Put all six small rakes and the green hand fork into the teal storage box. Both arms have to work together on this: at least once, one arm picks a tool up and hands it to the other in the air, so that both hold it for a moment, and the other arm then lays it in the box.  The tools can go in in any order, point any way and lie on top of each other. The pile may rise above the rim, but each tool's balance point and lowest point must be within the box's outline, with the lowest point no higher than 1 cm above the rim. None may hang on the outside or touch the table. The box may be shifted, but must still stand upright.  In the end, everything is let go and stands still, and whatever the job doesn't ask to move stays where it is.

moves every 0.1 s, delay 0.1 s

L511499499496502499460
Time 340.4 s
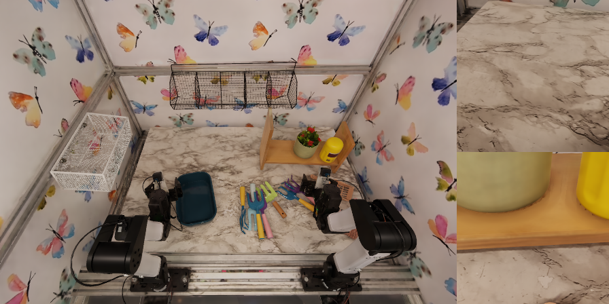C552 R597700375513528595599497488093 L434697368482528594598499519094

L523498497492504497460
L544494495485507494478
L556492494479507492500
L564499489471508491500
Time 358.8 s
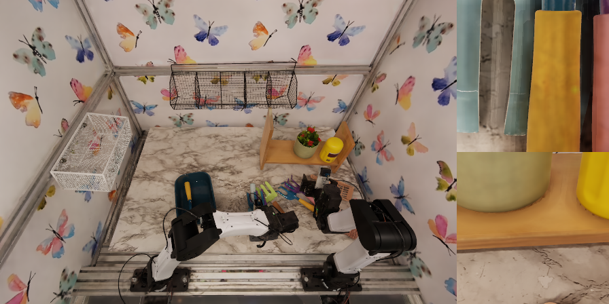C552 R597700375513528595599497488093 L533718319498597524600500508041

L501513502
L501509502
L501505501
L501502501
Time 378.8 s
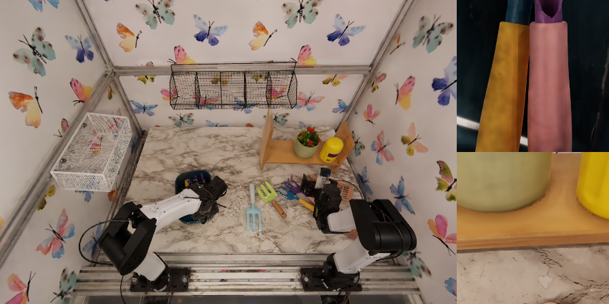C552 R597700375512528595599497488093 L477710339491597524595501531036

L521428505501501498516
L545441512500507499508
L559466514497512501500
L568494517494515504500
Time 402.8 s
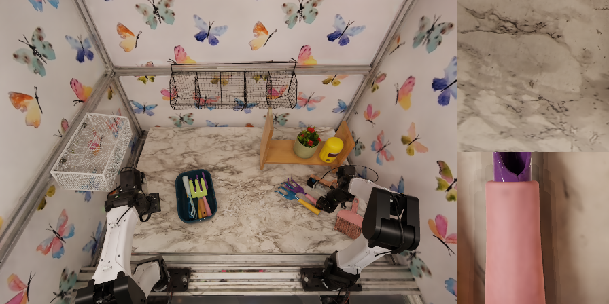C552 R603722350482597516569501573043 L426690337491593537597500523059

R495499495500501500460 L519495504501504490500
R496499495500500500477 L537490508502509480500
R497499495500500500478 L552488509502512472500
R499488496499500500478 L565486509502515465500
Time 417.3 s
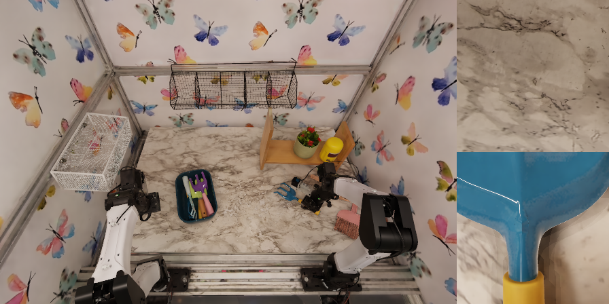C552 R587720351481597514562501578052 L426690337491593536597501523059

hold
hold
hold
hold
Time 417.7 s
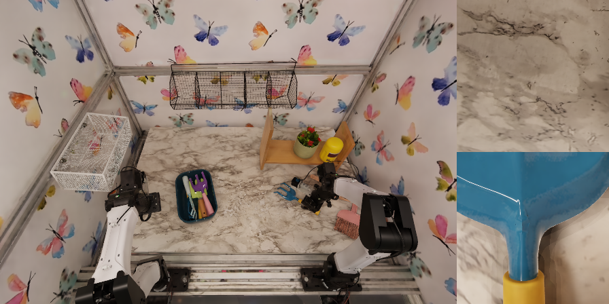C552 R587720351481597514562501578052 L427690337492592537597500522059

hold
hold
R500500500500500500460
R500499500500500500460
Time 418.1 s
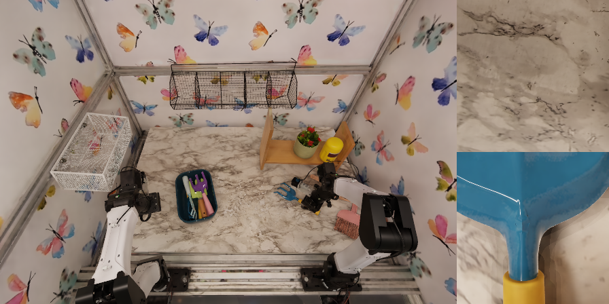C552 R587720351481597514562501578033 L427690337492592537597500522059

R500499500500500500468
R500499500500500500481
R500487500500500500481
R500476500500500500481
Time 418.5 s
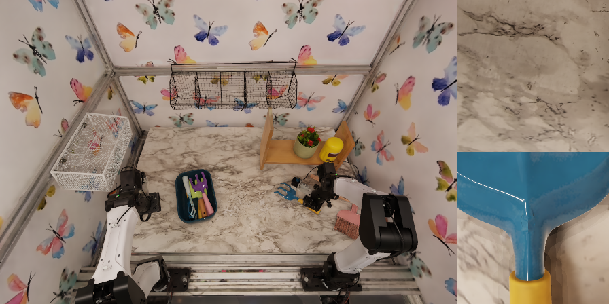C552 R587720351481597514563501578020 L427690337492592537597500522059

R500457500
R500441503
R495424503
R491416498
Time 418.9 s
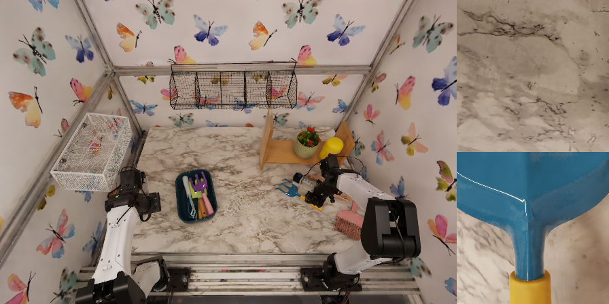C552 R587706353481597516563500578020 L427690337492592537597500522059

R463435491496504503490
R439458486492508506490
R421482482489512508490
R419492486488516509490
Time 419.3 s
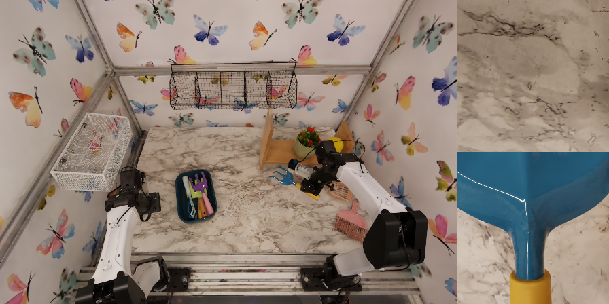C552 R570690351478597513562504578020 L427690337492592537597500522059

R419494495490519509490
R417493502492520510490
R414491504494521511490
R412490506495521512490
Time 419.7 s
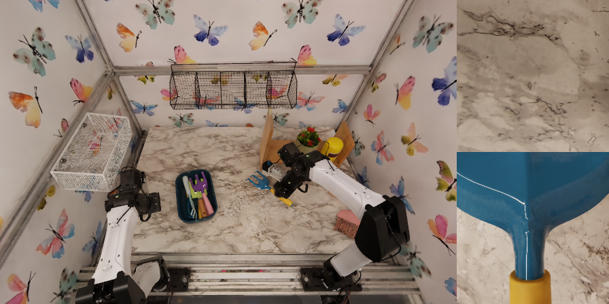C552 R544691348475597505571515569020 L427690337492592537597500522059

R410490506496520512490
R409490507495520512490
R408489507495519513490
R408489506495519513490
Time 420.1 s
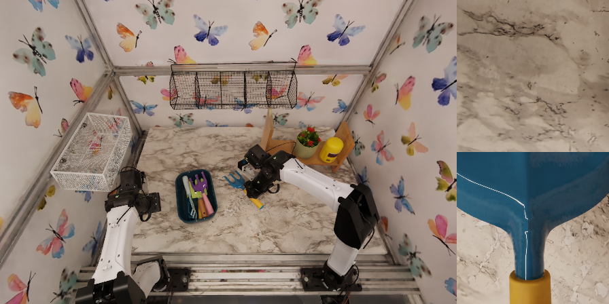C552 R516692348469595503579524557020 L427690337492592537597500522059

R409489504495518513490
R409489503494518513490
R412490503494517513490
R416490502494516512490
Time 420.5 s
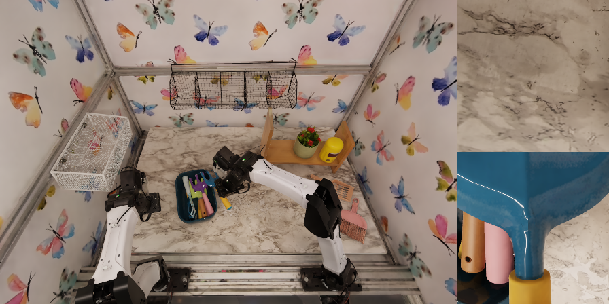C552 R487692348460592504583534543020 L427690337492592537597500522059

R437500501494513509490
R456509499495510507490
R480521499496507504490
R489525503499504504490
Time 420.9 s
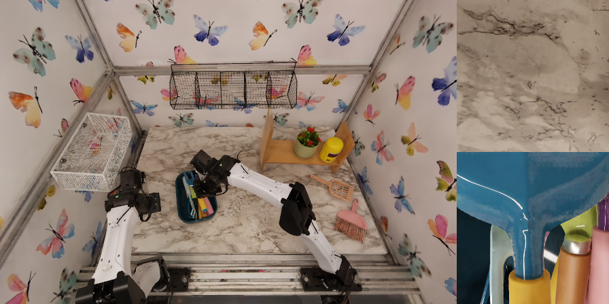C552 R472696348457590503586540532020 L427690337492592537597500522059

R491527504501502505490
R492525504502501505490
R495518503501501505490
R497515502501500504490
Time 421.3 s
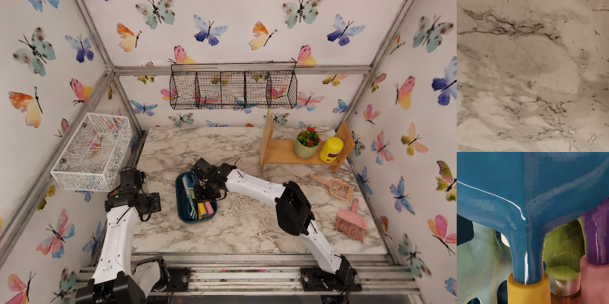C552 R470706348455589505585542532020 L427690337492592537597500522059

R499512501
R500510500
R501509500
R502507501
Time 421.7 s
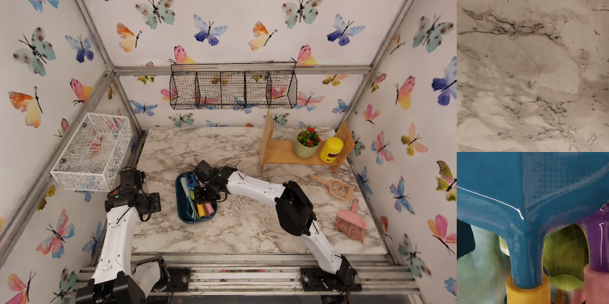C552 R470707348452588504584544531020 L427690337492592537597500522059

R502507501
R502507501
R502507500
R502507499
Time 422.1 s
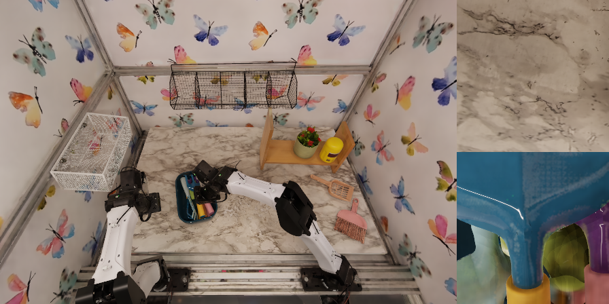C552 R469707348451587505584545532020 L427690337492592537597500523059

R502506499
R503506499
R503506499
R503505499
R502505499
R502505499
R502505499
R502505499
R502504499
R502505499
R502504499
R502504499
R502504499
R502504499
R502504500499500498514
R502504499499500498513
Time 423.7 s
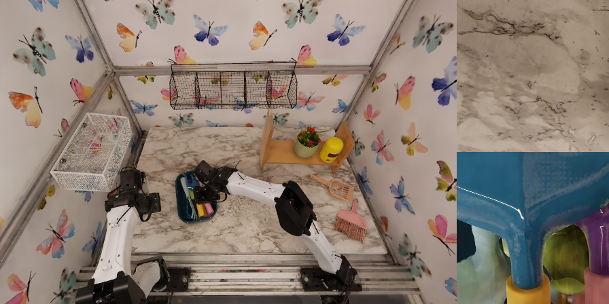C552 R469707348451587505583545532021 L427690337492592537597500523059

R502504499499500499512
R499497501
R499497501
R500497501
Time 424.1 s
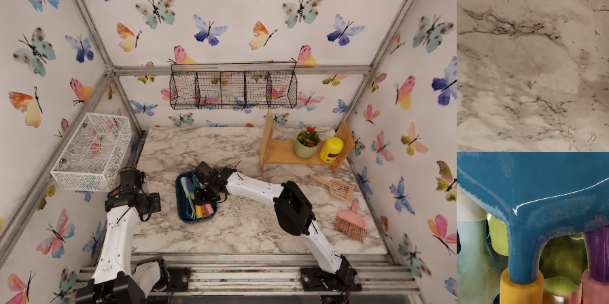C552 R470709347453588503584544532032 L427690337492592537597500523059

R501486501
R501475501
R510455501
R518436501
R537436503504502502528
R557438505507504503528
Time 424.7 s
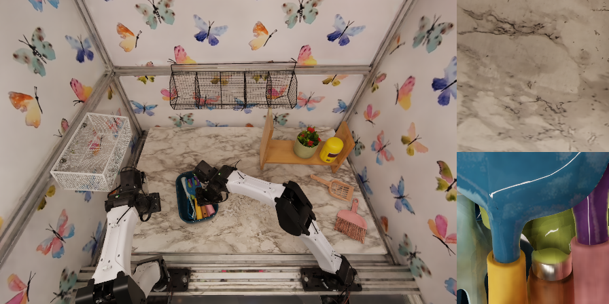C552 R475706345459591499587540530045 L427690337492592537597500523059

R571447507509505504515
R569455509510505505500
R564464510511504506500
R558466510512503507500
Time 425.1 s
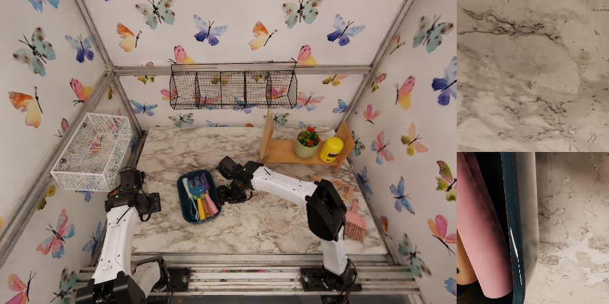C552 R504701343467594501592532524060 L427690337492592537597500523059

R555465511513502509500
R552464513514501509500
R539465514514500510500
R527468513513499509500
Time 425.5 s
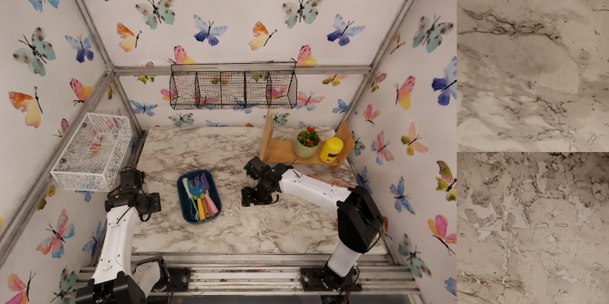C552 R527700342469595504594529520060 L427690337492592537597500523059

R508470512512498509500
R496472511511498509500
R490472511511498509500
R489472511510498510500
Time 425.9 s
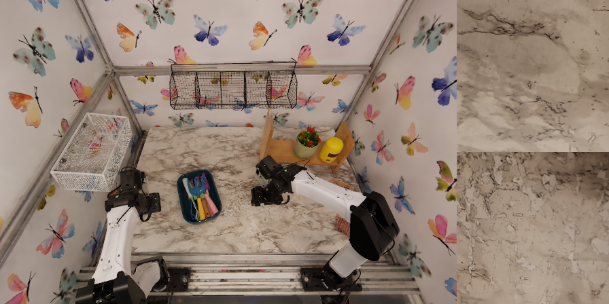C552 R532699342470595506593529521060 L427690337492592537597500523059

R489471512510499510500
R489471512510499510500
R490473512509500509500
R492481509507500507500
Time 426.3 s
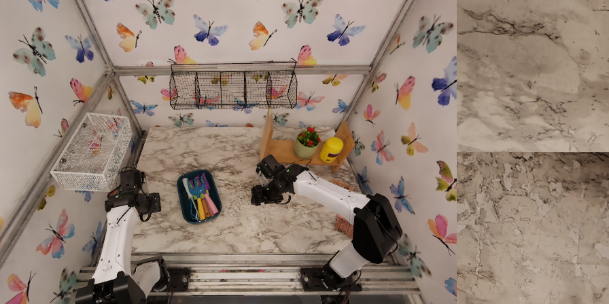C552 R531695344465593511592531524060 L427690337492592537597500523059

R494489506504500504500
R496494504
R497496502
R498498501
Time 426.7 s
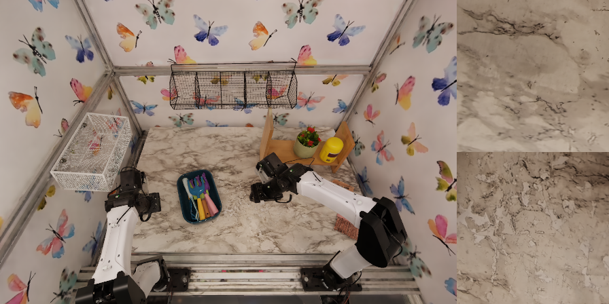C552 R529692345462591514591534525060 L427690337492592537597500523059

hold
hold
hold
hold
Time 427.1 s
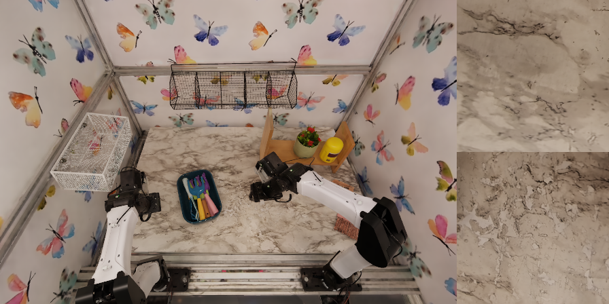C552 R529692345462591515591534525060 L427690337492592537597500523059

hold
hold
hold
hold
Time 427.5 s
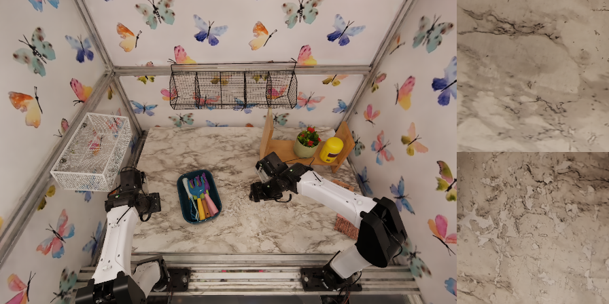C552 R529692345462591515591534525060 L427690337492592537597500523059

hold
hold
hold
hold
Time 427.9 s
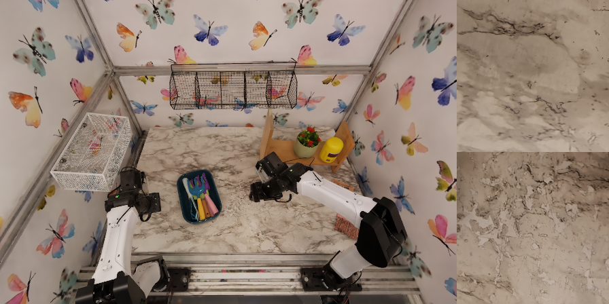C552 R529692345462591515591534525060 L427690337492592537597500523059

hold
hold
hold
hold
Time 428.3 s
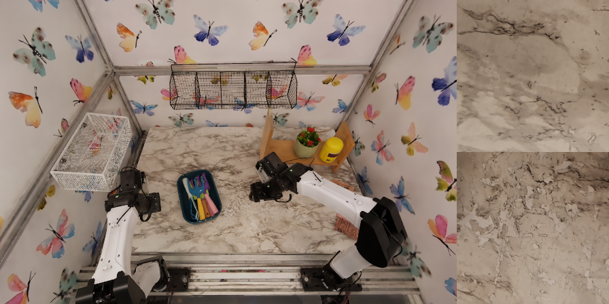C552 R529692345462591515591534525060 L427690337492592537597500523059

done
